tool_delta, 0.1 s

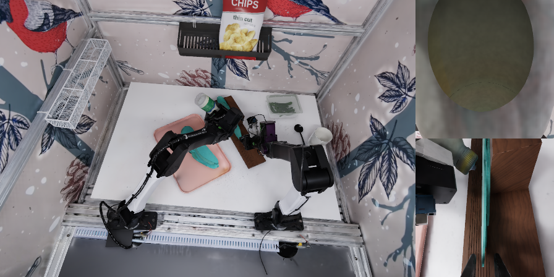R 192 927 532, -47 68 56, 87 28 40, 16. L 39 835 648, -32 27 91, -66 62 -42, 62. Camera 969, 2 87 50, 100 -2 0

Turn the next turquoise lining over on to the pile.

R499498505501498499501 L501489497501504501459
